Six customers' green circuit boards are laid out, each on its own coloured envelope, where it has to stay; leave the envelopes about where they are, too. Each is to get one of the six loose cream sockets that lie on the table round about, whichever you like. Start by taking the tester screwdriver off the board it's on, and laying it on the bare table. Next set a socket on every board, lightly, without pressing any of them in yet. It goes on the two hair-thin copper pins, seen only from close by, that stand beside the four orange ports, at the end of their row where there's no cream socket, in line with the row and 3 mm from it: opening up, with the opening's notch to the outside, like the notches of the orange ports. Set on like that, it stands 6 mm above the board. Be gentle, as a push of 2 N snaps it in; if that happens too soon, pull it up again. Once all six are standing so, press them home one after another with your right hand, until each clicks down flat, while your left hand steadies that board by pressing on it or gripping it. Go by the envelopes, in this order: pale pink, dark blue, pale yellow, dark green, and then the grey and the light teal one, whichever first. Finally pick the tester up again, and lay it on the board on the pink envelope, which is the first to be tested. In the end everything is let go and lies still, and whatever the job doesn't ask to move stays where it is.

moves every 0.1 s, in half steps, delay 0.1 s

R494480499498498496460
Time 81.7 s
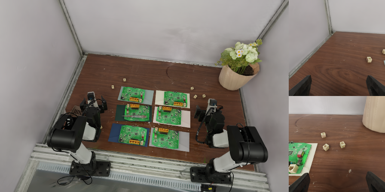C557 R592726376509538592600500491092 L429717386477520595597508522092

R486460500495498495460
R468434500488494487460
R450422502481490478475
R437456494468486472485
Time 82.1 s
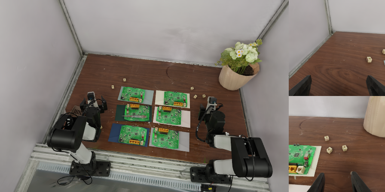C557 R588717377507538592600498494038 L429717386477520595597508522092

R435504482455486465500
R436542474447486460500
R440542473448486458500
R441526479455484459500
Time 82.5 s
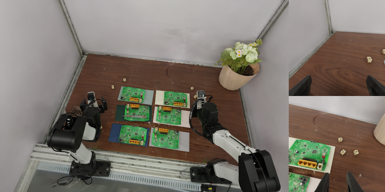C557 R573713376502553585598481509029 L429717386477520595597508522092

R441516483459482461500
R440514483461480462500
R437512482461478462500
R437510482463476464500
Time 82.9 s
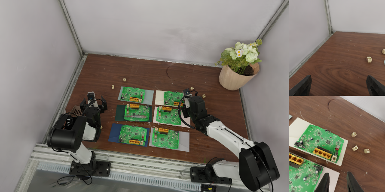C557 R562714375502566575592470524029 L429717386477520595597508522092

R437508482464474466500
R437508482464472468500
R437508480464470468500
R435508478464468470500
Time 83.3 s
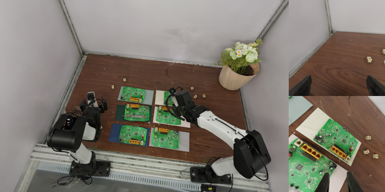C557 R548714374501578562581463545029 L429717386477520595597508522092

R433508476464464472500
R430508474465462474500
R428508475463460476500
R428508473463458478500
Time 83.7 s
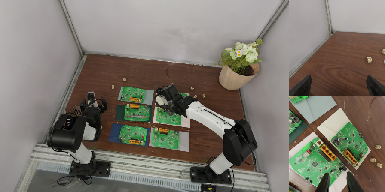C557 R536714373501587550567462564029 L429717386477520595597508522092

R428508471461458481500
R430508468462456483500
R427510467462456483500
R429510464462454485500
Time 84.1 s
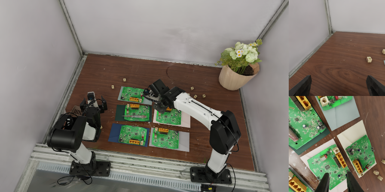C557 R523714373498593536550469581029 L429717386477520595597508522092

R429510462460452487500
R431512460460452489500
R433512460460450489500
R440530457463454491500
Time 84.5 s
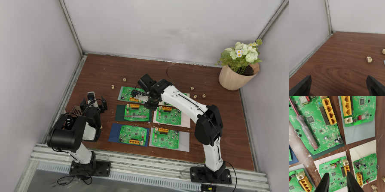C557 R511714373495597524532479592029 L429717386477520595597508522092

R450544458465458490500
R464552456467464490500
R477540464473474493500
R486534467479480495500
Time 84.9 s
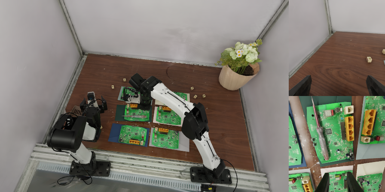C557 R501720371495599509513492599029 L429717386477520595597508522092

R490528471483484496500
R489526477488486497500
R487528479488488497500
R488528481490488499500
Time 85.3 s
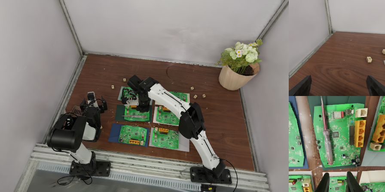C557 R500723369495600505509495599029 L429717386477520595597508522092

R488526483490490499500
R488524483490490499500
R488528483490490499500
R488526485490492499500
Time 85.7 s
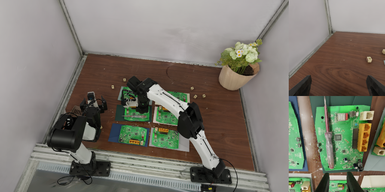C557 R499726369495600503506498600029 L429717386477520595597508522092

R490518485492492499500
R492510487494494499500
R492506487494494501500
R492506487494494501500
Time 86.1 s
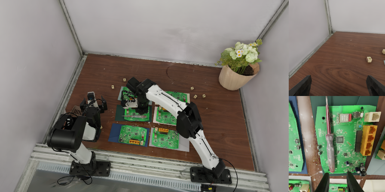C557 R499727369495600502505498600029 L429717386477520595597508522092

R492506487494494501500
R495506489496496499500
R499506490
R501504494
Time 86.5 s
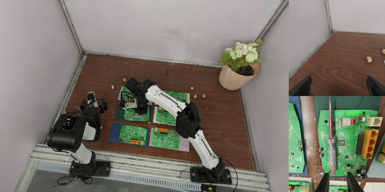C557 R497728368494600501503499600029 L429717386477520595597508522092

R505502495
R506500499
R504498500
hold
